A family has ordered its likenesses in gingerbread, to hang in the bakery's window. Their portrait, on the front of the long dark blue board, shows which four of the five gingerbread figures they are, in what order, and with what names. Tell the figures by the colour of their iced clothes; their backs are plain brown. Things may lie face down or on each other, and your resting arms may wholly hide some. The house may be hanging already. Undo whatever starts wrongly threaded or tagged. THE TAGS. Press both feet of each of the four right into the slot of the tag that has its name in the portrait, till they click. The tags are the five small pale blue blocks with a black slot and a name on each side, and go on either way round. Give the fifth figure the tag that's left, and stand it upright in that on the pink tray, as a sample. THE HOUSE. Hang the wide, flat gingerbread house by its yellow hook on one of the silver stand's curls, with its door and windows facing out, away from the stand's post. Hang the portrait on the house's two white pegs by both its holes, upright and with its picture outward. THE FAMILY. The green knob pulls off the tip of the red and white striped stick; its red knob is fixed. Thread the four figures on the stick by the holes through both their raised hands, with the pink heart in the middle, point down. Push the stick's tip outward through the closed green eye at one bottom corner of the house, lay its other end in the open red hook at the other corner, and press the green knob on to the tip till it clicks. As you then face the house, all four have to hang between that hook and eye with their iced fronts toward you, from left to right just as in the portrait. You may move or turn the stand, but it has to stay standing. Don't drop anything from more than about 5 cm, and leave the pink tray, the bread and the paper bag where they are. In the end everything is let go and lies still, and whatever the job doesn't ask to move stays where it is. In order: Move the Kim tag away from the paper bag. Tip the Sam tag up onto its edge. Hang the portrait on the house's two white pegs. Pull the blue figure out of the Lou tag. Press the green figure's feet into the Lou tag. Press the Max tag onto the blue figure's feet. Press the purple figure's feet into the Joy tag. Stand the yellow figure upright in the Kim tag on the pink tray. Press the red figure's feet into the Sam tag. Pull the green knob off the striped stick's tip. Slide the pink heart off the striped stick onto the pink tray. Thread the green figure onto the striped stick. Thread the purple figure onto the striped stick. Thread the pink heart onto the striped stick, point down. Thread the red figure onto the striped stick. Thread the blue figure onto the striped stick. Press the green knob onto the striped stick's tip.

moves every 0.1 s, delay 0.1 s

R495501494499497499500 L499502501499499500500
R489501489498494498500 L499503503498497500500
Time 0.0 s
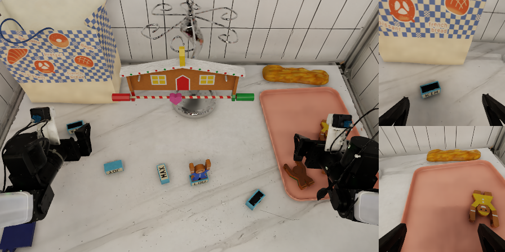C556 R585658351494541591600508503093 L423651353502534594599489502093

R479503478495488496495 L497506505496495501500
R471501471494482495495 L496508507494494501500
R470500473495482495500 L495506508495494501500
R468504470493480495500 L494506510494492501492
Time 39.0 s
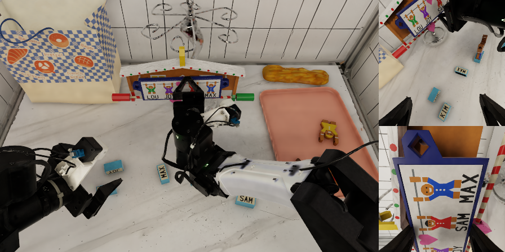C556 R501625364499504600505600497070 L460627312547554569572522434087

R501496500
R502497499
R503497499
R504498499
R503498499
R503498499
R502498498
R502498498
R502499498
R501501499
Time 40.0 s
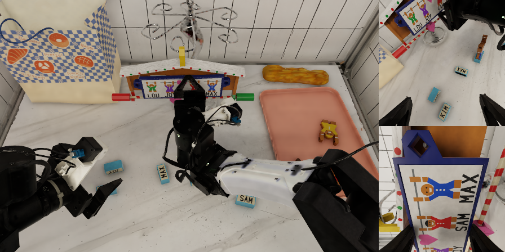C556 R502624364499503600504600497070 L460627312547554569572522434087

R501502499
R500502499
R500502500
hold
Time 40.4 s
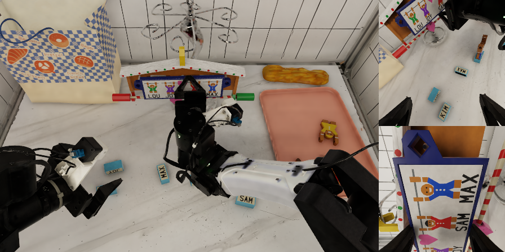C556 R502624364499503600505600497070 L460627312547554569572522434087

hold
hold
hold
hold
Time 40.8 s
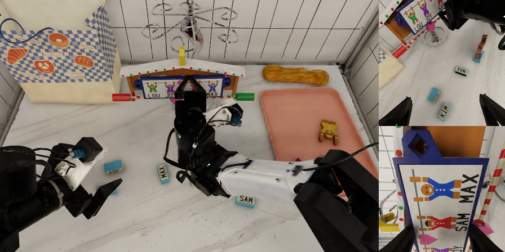C556 R502624364499503600504600497070 L460627312547555569572522434087

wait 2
R500501502
R500501504
R500501506
R499502508
R498502510
R497502511
R496504513
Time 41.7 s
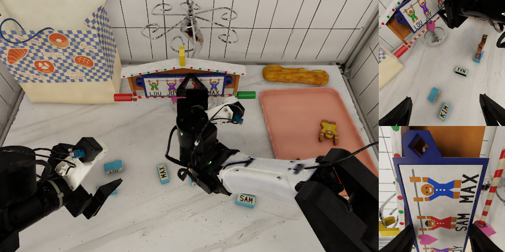C556 R503623366499502600503600498070 L460627312547555569572522434087

R495507511
R495509510
R495509509
R495508508
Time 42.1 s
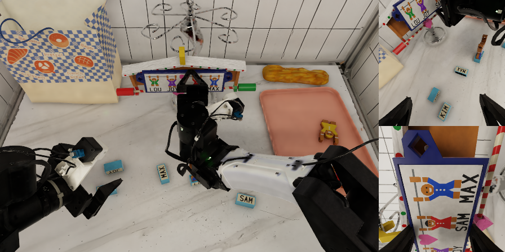C556 R503623367499502600503600498070 L460627312547555569572522434087

R495508507
R496508505
R496508505
R496508505
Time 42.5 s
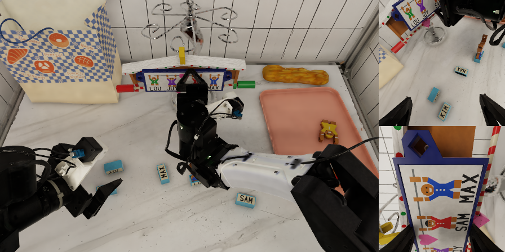C556 R503623368499502600503600498070 L460627312547555569572522434087

R496508505
R496507504
R498506502
R499504501
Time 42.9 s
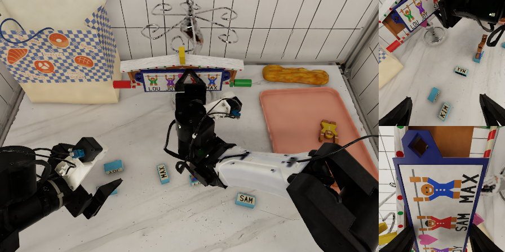C556 R502624369498502600504600498070 L460627312547555569572522434087

hold
hold
hold
hold
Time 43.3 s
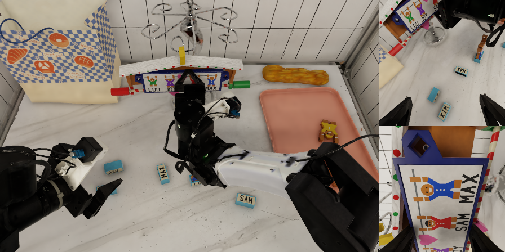C556 R502624369498503600504600497070 L460627312547555569572522434087

hold
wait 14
R500501500
R500502500
R500502500
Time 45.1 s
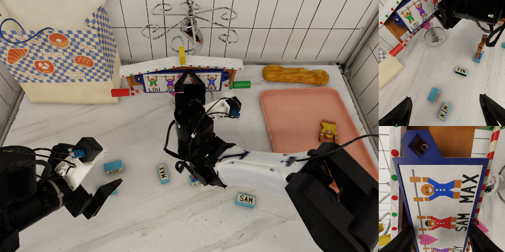C556 R502625369499503600504600497069 L460627312547555569572522434087

R500502500
hold
hold
hold
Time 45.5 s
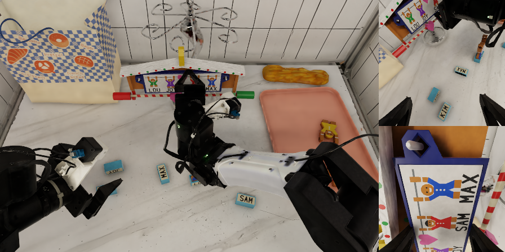C556 R502625369499503600504600497069 L460627312547555569572522434087

hold
hold
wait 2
R500500499500500501517
R500500499500500501517
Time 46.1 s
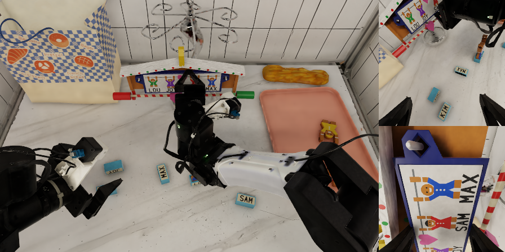C556 R502625369499503600504600497070 L460627312547555569572522434087

R500500499500500501516
hold
hold
hold
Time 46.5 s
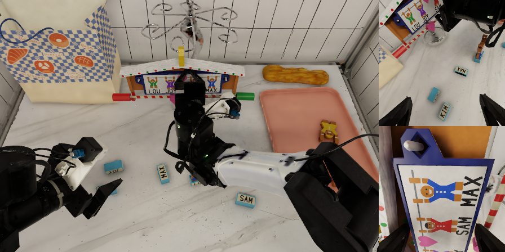C556 R502625369499503600504600497085 L460627312547555569572522434087

R501499495
R501497491
R502492481
R502483473
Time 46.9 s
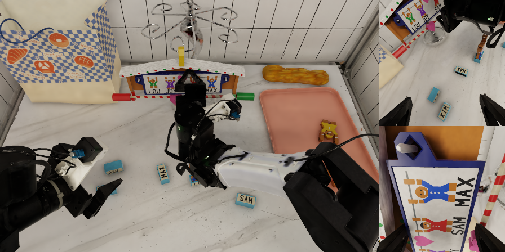C556 R502627368499504600505600496085 L460627312547555569572522434087

R502476465501500500500
R503474463
R507479465502501494500
R510488466502500487500
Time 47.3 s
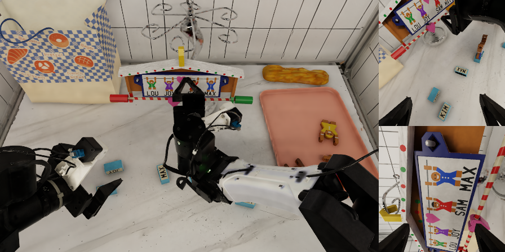C556 R501623359495504600505600497085 L460627312547555569572522434087

R512497468502499480500
R512498469503498476500
R511494469505498475500
R510492468506497475500
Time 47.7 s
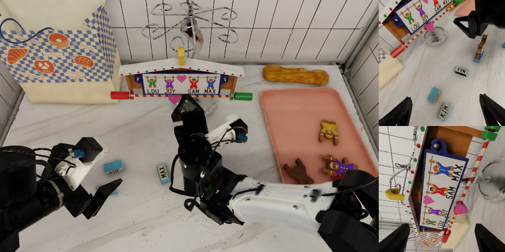C556 R503627349492505600524597497085 L460627312547555569572522434087

R510491468506497475500
R510492469506497474500
R510493470506497474500
R510495470505497474500
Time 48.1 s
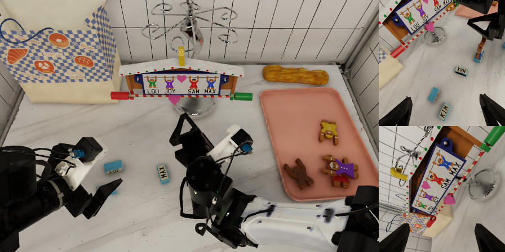C556 R504629338486505599549587502085 L460627312547555569572522434087

R510497470505497473500
R510497470505497473500
R510500472505497473500
R510503475505498473500
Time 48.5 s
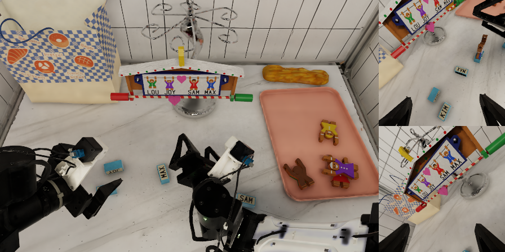C556 R505631329481506598570571509085 L460627312547555569572522434087

R510509479505498473500
R511512481505498473500
R510516485505497474495
R509519487505497474495
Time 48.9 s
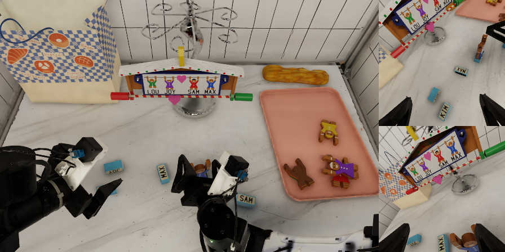C556 R507637321477509597586548516085 L460627312547555569572522434087

R507524492505497474493
R506529494504497475500
R505520497504498481500
R503514497504498485500
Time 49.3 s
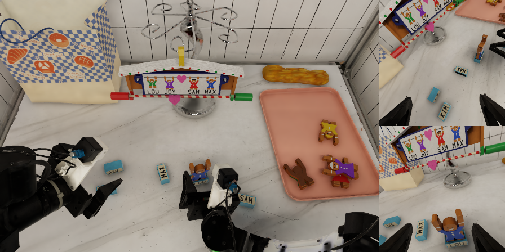C556 R509648318475514596595523521078 L460627312547555569572522434087

R501509498504498489500
R501511498503498489500
R501511498502498490500
R500507498502498492500
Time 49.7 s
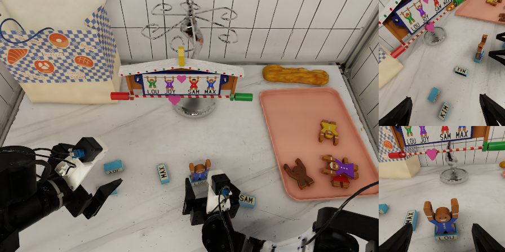C556 R510653318475515596597509524078 L460627312547555569572522434087

R500505498502498494494
R500505498502498494494
R500506498502498495500
R500506498502498495500
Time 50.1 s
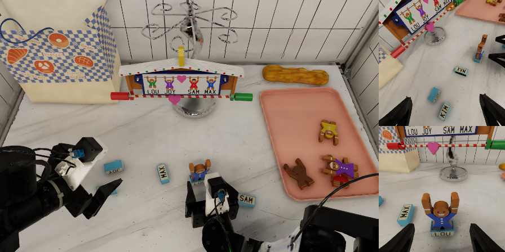C556 R510656318475516595597502525073 L460627312547555569572522434087

R500504499501498496500
R499500499501499497500
R499498499
R499497500
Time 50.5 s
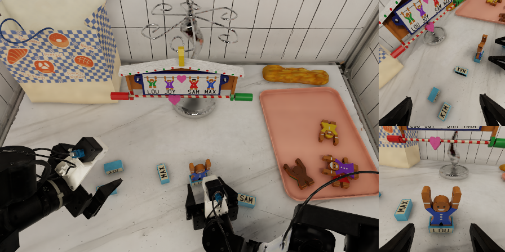C556 R510659317474517595596497527073 L460627312547555569572522434087

R500497500
R499497500
R500497500
R500497500
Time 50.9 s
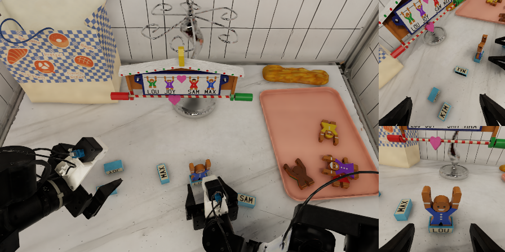C556 R510659317474517595596496527073 L460627312547555569572522434087

R500497500
R500497500
R500498500
R500498500
R500498500
R500498500
R498503503501500502500
R498508507
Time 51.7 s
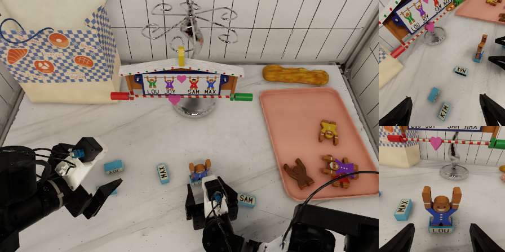C556 R510658317474516595596497527073 L460627312547555569572522434087

R496513512501499501494
R494514514500499501494
R494510516
R494507513
